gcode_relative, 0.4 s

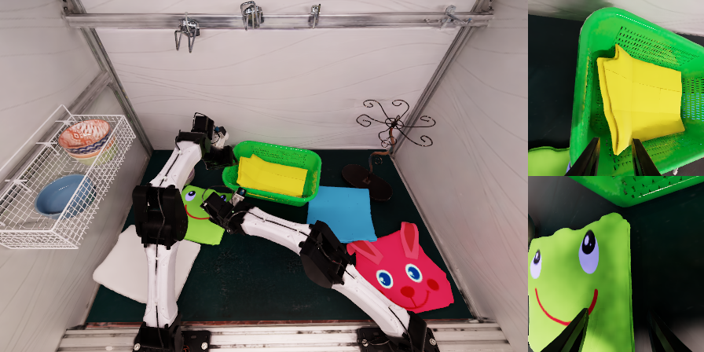R 387 198 28, 54 25 -80, -26 -86 -44, 64. L 553 173 145, 40 -46 -79, -19 -89 42, 31. Camera -58 60 793, 64 -1 -77, -1 -100 0

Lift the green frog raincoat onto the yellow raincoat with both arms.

T1 G91 G1 X0.8 Y0.6 Z-7.7 A0.2 B-0.2 C-0.1 S63.6
T2 G91 G1 X0.0 Y0.0 Z0.0 A0.0 B0.0 C0.0 S32.0
